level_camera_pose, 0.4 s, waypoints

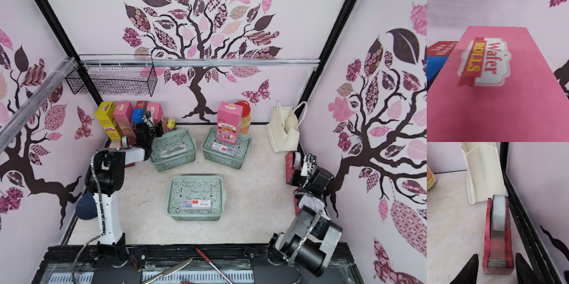R 403 765 454, 18 50 85, 98 -1 -20, 42. L -319 730 738, 0 18 98, 100 0 1, 61. Camera 891, 0 77 64, 100 0 0
R601691364518550585598499480042 L420683435500518598600500501061

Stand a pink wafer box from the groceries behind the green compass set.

L419671427498487599600500502020
